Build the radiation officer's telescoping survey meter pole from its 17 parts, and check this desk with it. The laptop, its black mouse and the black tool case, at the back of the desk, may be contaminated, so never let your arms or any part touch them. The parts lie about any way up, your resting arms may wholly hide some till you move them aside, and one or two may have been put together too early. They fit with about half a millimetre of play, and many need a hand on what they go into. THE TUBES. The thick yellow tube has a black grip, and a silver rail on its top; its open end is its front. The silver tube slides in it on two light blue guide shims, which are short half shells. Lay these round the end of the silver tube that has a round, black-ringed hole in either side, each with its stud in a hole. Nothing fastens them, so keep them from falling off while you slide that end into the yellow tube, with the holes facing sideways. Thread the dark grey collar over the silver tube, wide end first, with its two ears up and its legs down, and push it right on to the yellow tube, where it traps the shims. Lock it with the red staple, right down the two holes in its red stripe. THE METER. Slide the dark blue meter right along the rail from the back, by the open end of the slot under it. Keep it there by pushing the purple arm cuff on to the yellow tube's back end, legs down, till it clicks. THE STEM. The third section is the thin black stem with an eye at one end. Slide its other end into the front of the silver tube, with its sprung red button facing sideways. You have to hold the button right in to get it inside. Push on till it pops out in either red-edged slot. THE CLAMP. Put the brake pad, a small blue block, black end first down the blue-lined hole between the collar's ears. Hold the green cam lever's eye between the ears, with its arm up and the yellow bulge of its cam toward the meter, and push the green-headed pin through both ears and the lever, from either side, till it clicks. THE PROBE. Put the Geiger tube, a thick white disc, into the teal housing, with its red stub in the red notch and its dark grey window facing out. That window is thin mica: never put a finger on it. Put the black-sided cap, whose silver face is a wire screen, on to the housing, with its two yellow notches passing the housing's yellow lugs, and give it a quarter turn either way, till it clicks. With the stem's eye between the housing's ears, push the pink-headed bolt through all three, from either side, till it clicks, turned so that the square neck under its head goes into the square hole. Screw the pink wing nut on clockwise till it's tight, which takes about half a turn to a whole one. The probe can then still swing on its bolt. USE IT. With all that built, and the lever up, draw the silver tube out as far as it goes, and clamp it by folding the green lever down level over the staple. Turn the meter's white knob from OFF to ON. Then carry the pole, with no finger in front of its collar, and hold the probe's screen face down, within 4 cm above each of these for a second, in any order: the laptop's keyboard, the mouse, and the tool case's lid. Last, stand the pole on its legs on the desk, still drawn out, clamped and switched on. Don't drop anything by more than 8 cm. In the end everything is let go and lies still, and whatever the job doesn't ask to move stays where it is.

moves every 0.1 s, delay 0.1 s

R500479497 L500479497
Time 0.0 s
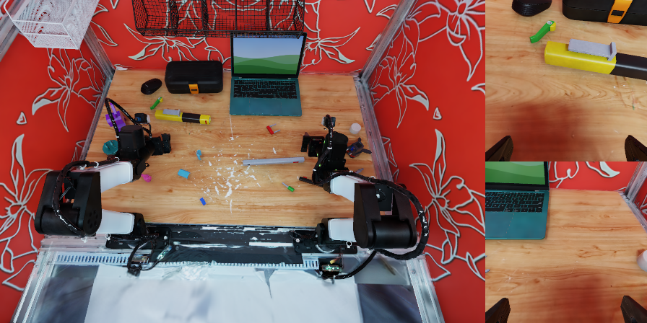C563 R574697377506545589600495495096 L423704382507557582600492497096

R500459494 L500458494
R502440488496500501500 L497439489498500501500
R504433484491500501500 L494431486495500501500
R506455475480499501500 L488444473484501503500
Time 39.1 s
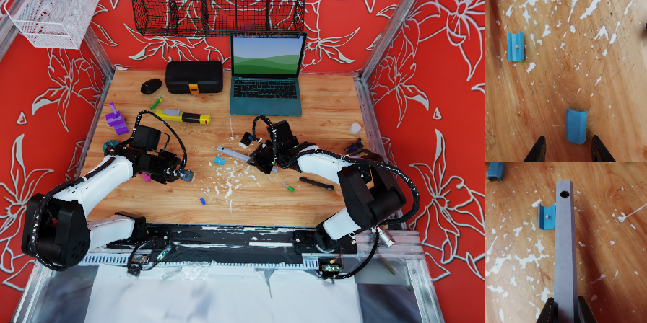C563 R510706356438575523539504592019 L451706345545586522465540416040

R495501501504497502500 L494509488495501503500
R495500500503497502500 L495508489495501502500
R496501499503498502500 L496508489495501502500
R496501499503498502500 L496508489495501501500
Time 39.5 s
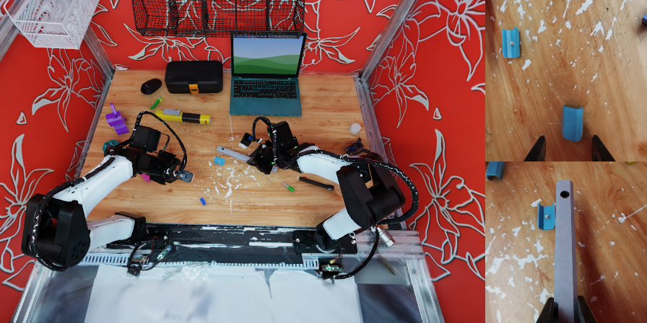C563 R510706357437574524539503592019 L450706345544587521464539415040

R496501499502498501500 L497507490496501501500
R497500499 L498506492497501501500
R498499500 L499504495
R499499500 L500502498
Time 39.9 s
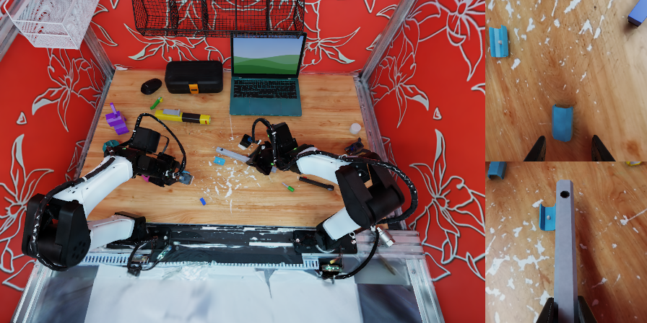C563 R509707357437573525537501593019 L449708342543588518463536414040

hold
hold
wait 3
R497501493
R494503488500499500500
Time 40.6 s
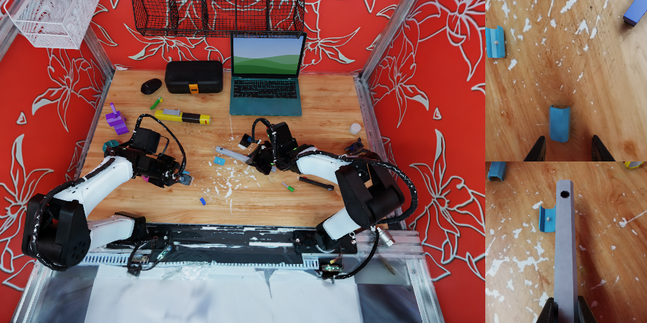C563 R508707357436573525537501593019 L449708342543589518463535414040

R494503489
R496502492
R497500497
R498499499502503501500
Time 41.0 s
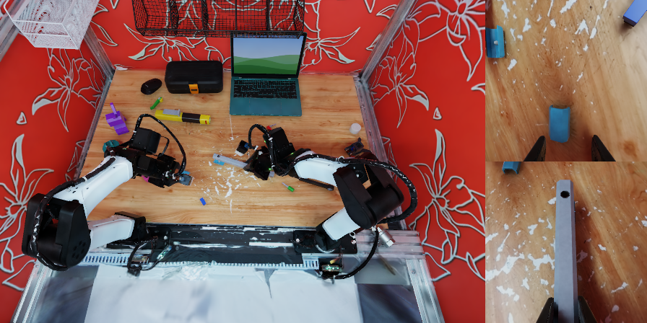C563 R506709352436574521533502594019 L449708342543589518463535414040

R499500502502503501500
R500500506502503501500
R501502506502503501500
R501505505501503500500
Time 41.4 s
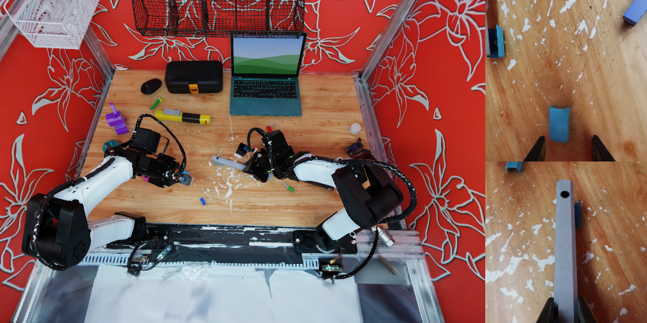C563 R505710351435573521533501595019 L449708342543589517463535414040

R502508504501503499500
R502508504500503499500
R502505504501503499500
R502503504501503500500
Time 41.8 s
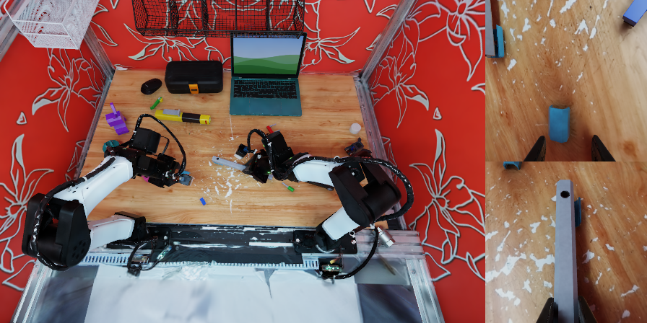C563 R505712351435573522533501595019 L449708342543589517463535414040

R502501504501503500500
R502501504501503500500
R502501504500503499500
R502501504500503499500
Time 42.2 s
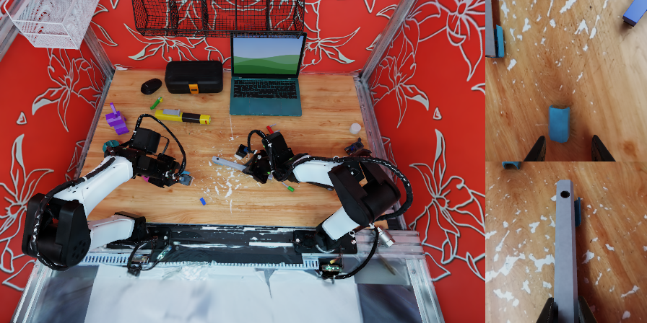C563 R505712351435572522533500594019 L449708342543589517463535414040

R502501503
R501501503
R501500502
hold
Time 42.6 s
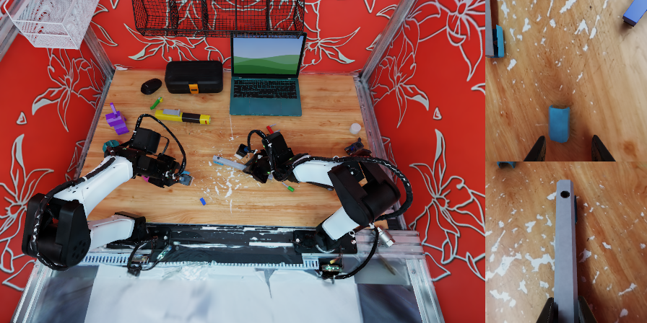C563 R506713351436573523535500594019 L449708342543589517463535414040

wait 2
R499501501
R499502501
R499504501
R499504501
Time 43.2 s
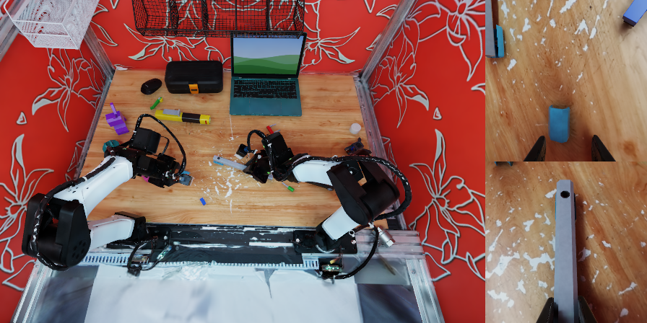C563 R506713352436573523535501594019 L449708342543589517463535414040

R500505501
R500506500
R500507499
R501507499
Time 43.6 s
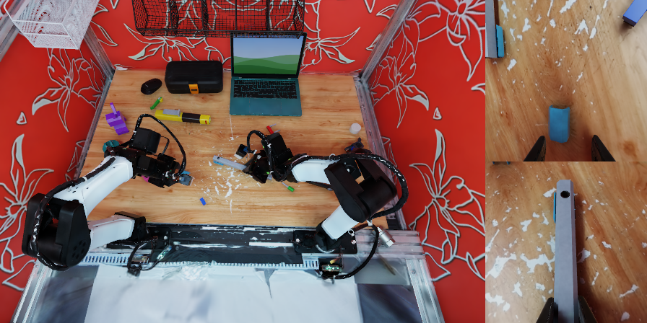C563 R506715352436573524535500594019 L449708342543589517463535414040

R501505499
R501503499
R501502499
R501502499
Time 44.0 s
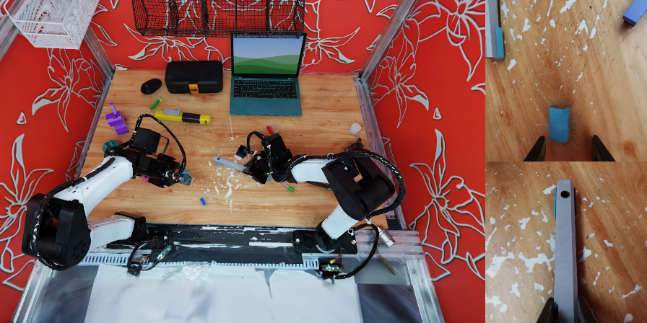C563 R506716352436573524535500594019 L449708342543589517463535414040

R501502498
hold
hold
hold
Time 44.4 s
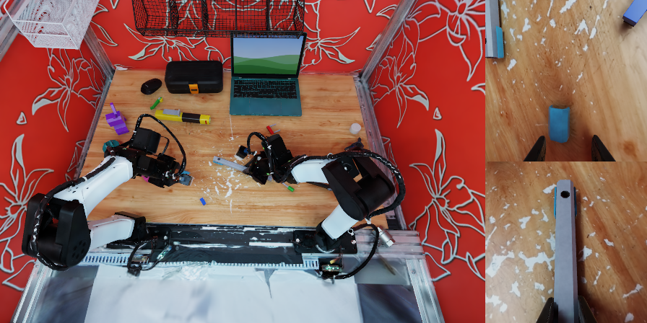C563 R506716352436573524535500594019 L449708342543589517463535414040

R500500499499500500514
R500500499499500500513
R500500499499500500508
hold
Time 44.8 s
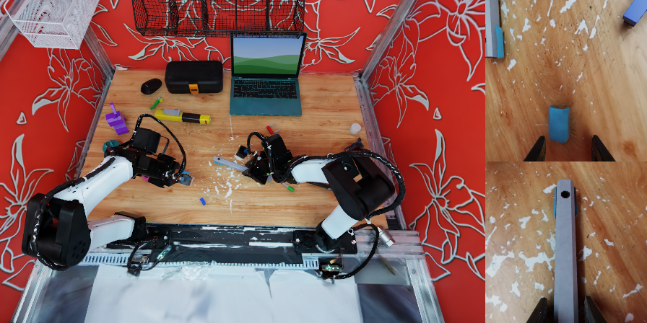C563 R506716352436573524535500594031 L449708342543589517463535414040

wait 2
R505489498 L501497504494500503500
R509480496 L501494507489500506500
R509477496 L501491510490500506500
R509474498 L500489509492499507500
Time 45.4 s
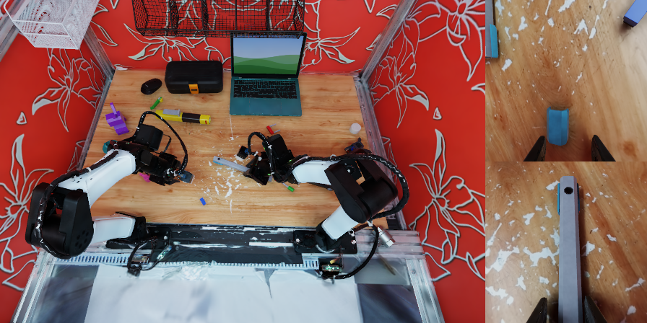C563 R507714350436574523535502593031 L449709343541591511461528412040

R508478499 L497492503491499508500
R507480499 L496494501490499509500
R505479500 L496494502491498508500
R504480501503498500500 L496495501493498507500
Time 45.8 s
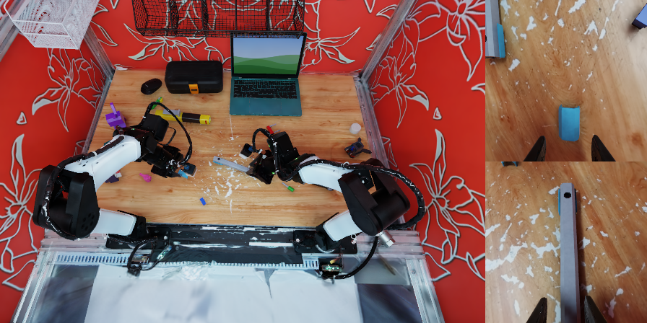C563 R510710349437574523536503593031 L450707346537593504459520411040

R503483501503498500500 L495496499494498506500
R501486503503498501500 L496495501493499507500
R500488504503499501500 L496493503491499508500
R499489505503499501500 L497492505490499509500
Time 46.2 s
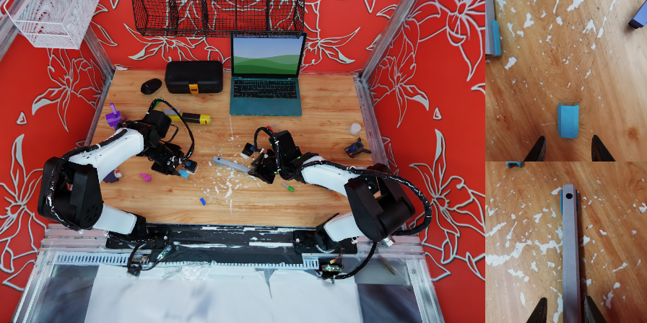C563 R511708348437575522536503593031 L450706346533594498459513410040

R498488505504499501500 L496492503490499509500
R498488505504499502500 L495494498492498508500
R498489505504499502500 L494496495494498506500
R499493503 L494497494496498505500
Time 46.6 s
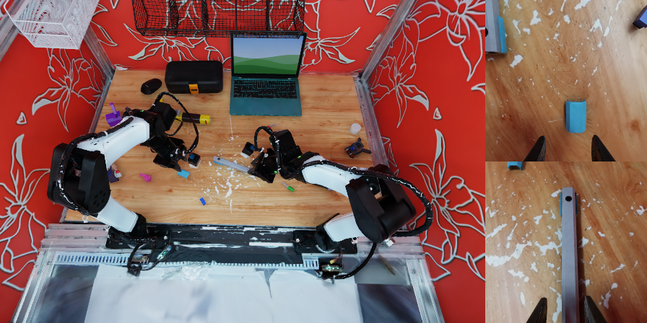C563 R511706349437574523535502594031 L450705349528596492458505409040

R499497502 L495497496497499504500
L496497498498499504500
L496497498498499504500
L497497499499499503500
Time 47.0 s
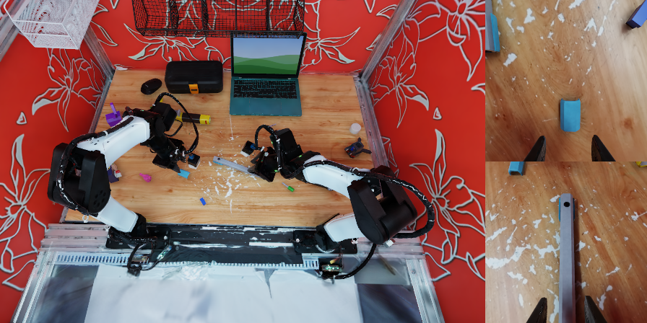C563 R511705349436573524535500594031 L450705348527596490458502409040

L498499499
hold
hold
hold
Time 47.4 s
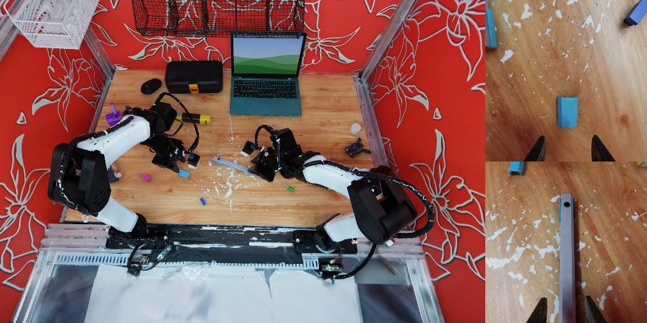C563 R511705349436573524535500594031 L449704347524596489459500409040

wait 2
L503510500
L505519500
L506525499
L504523499500500499500
L503520501
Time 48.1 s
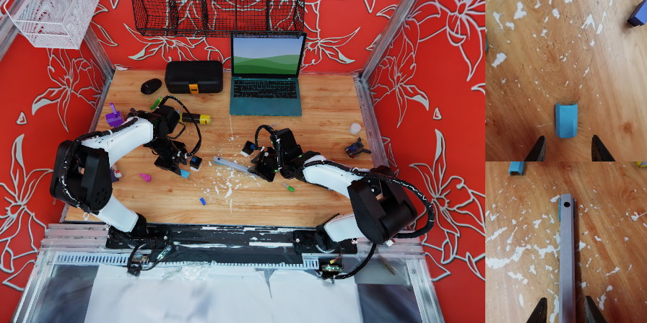C563 R511705349436573524535500594031 L450708346524596488459499409040

L503516502
L503516501
L503514500
L503513500
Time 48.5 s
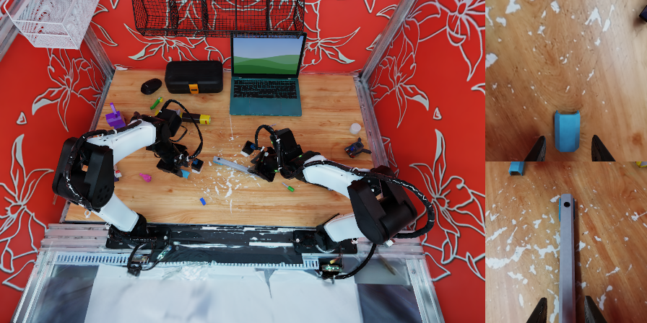C563 R511705349436573524535500594031 L450712347524596489459499409040

L503513499
L503514498
L502514498
L502511498
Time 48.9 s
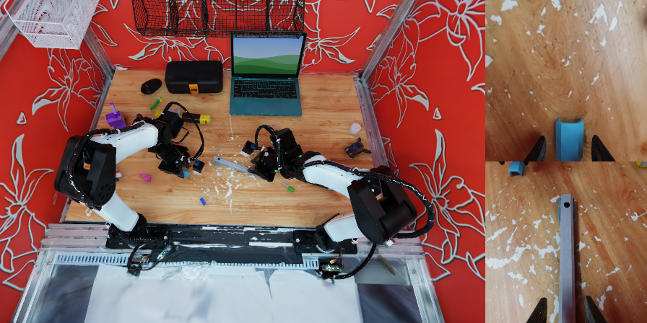C563 R511705350436573524535500594031 L451715347524596489459500409040

L501507499
L501505499
L501505498
L501505498
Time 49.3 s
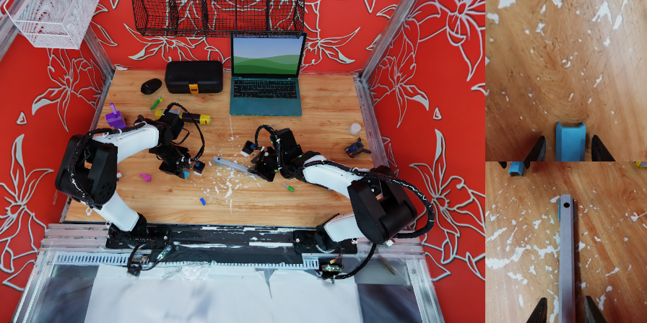C563 R510705350436573524535500594031 L451716347524596489459500409040

L501505497
L501504497
L501502498
hold
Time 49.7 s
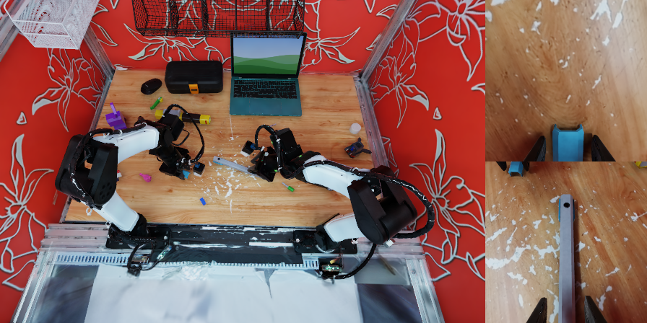C563 R510705350436573524535500594031 L451717346524596489459500409040

hold
hold
L501500499499500499481
L501500499499500499481
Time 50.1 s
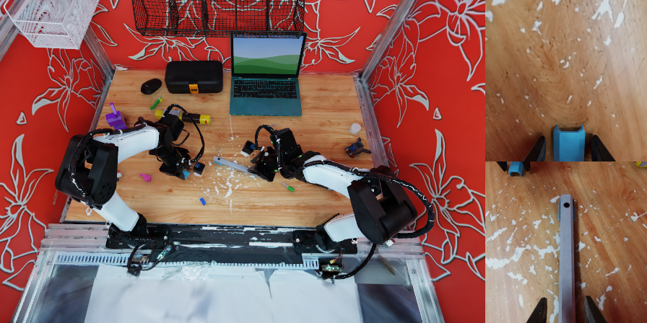C563 R510705350436573524535500594031 L451717347524596490459501409036

L501500499499501499490
hold
hold
hold
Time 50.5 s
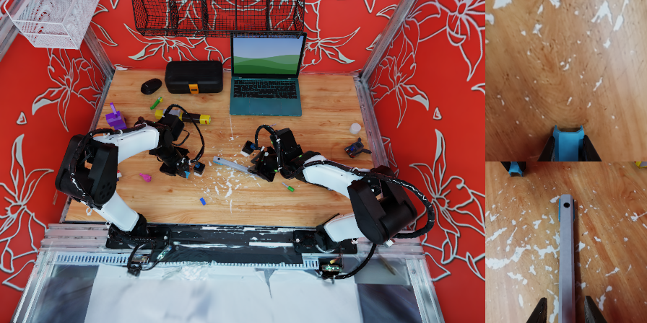C563 R510705350436573524535500594031 L452717346525596489459501409024

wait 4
R515496500 L501490500
R529492500 L502479501
R541489498 L503470502
R529492492500497499500 L502474503
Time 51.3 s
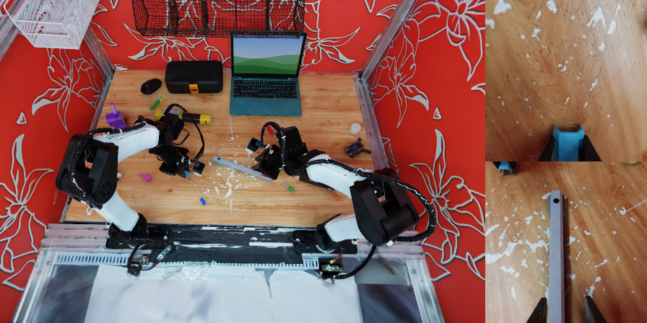C563 R516703352436572527538500593031 L452715346525596487458499409024

R528495486498495498500 L514477506
R532498484496494498500 L526479509502499501500
R540494486497495499500 L537478516503498501500
R528493488498495499500 L526485514502496501500
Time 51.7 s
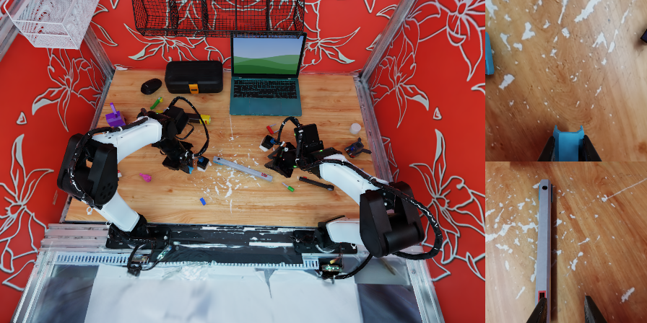C563 R528700352437572528539499592031 L458709348526596487456500410024

R510496485498493500500 L524490513501494501500
R499500484498493500500 L527490514500494502500
R498501486498495500500 L535488520501495501500
R498500488498496500500 L529489516502496501500
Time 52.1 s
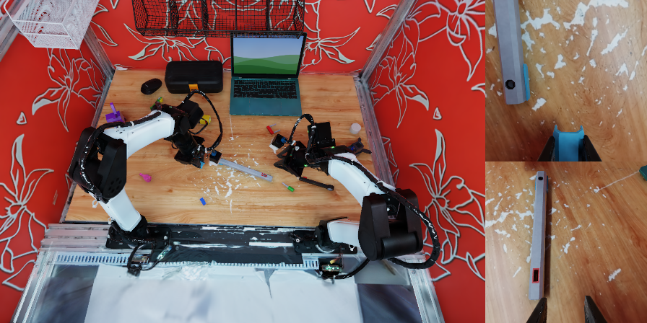C563 R533699352437573527537499593031 L468707352526596487456500410024

R498500489498497500500 L524491514502495501500
R498500491 L520493512501494502500
R499501494 L522493514502495502500
R499502496 L521493513502496502500
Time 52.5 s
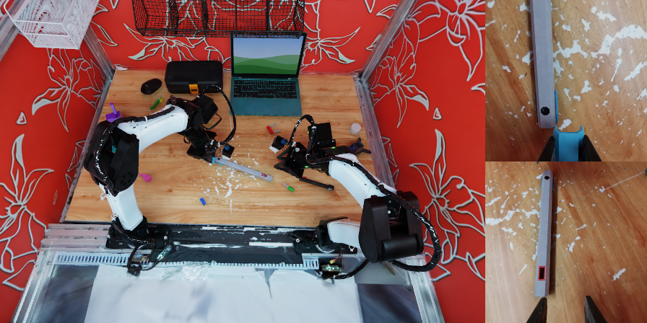C563 R533698350436573525536499593031 L477706356526596488458500409024

R499502497 L515493511502496502500
R499502498 L509494509502496502500
R499502499 L504498507503496502500
L501502505503497502500
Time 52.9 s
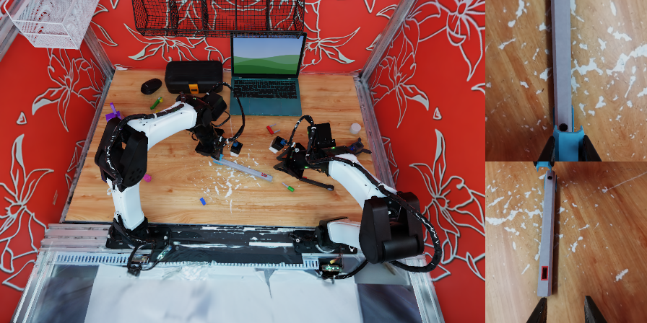C563 R532698349436573524535500594031 L483705358526596488459500409024

L500504505503497502500
L500507506503498502500
L500509506503498502500
L500510506503498501500
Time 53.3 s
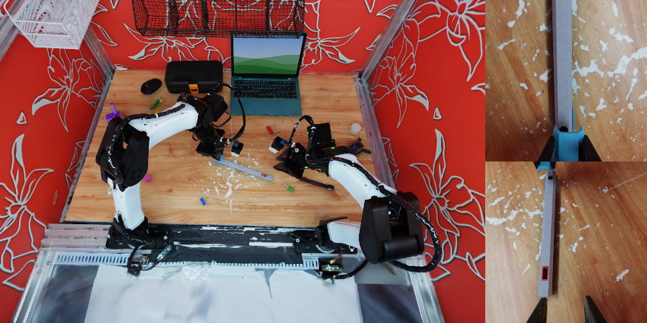C563 R532698349436573524535500594031 L483706358526596487459499409024

L500507505504498501500
L500503506504498501500
L500501506504498501500
L500500506504498501500
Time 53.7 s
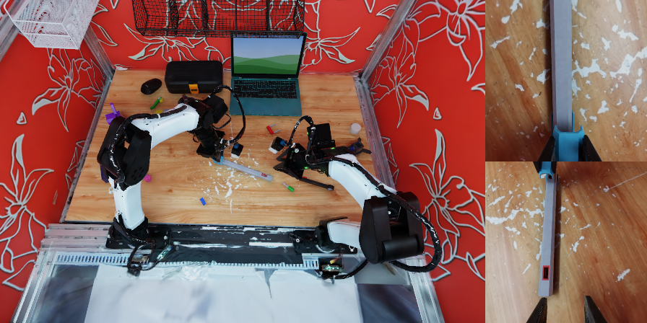C563 R532699349436573524535500594031 L483708358526596487459498409024

L500500506504498501500
L500500505504498501500
L499500504503498502500
L499499503503499502500
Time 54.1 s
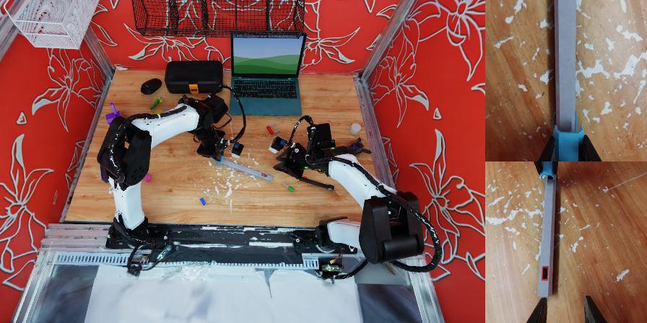C563 R532699349436573524535500594031 L483709358526596488460500408024

L499498503
L499498503
L500497502
L500497501
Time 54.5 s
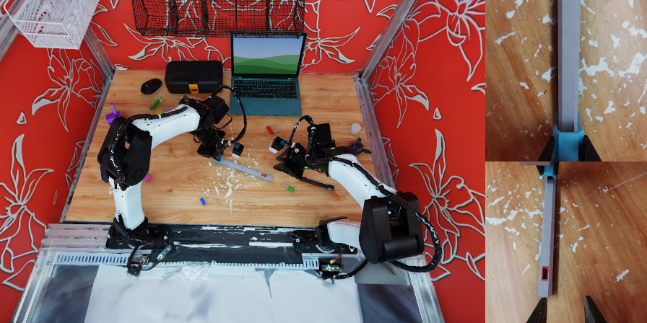C563 R532698349436573524535500594031 L483709359524597490461501408024

L500497500
L500497500
L501497500
L500497500
L501497500
L501500500498500496500
L501503499496500493500
L502503498496500493500
L502503498496500494500
